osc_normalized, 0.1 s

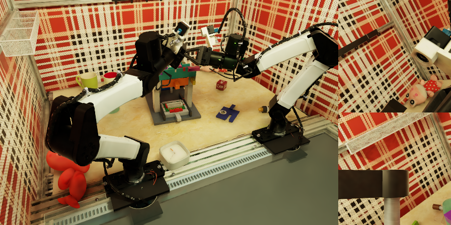R 234 14 322, 47 87 17, 82 -36 -44, 27. L 192 57 385, 60 -78 18, -63 -59 -50, 39. Camera -517 394 640, 75 -32 -58, -39 -92 0

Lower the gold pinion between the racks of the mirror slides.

[0.000, 0.000, 0.000, 0.000, 0.000, 0.000, 1.00, -0.003, -0.006, 0.015, -0.009, 0.104, 0.014, 0.12]
